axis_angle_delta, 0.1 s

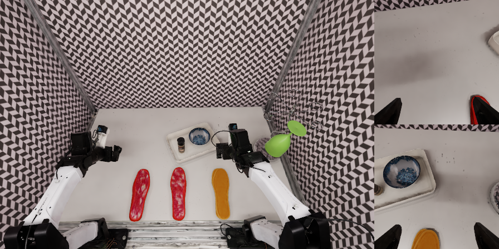R 336 -238 171, 69 6 -72, 9 -100 0, 93. L 334 305 175, 69 -12 -71, -17 -99 0, 92. Camera -117 -56 896, 63 1 -78, -1 -100 -2

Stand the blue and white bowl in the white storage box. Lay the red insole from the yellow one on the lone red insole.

done
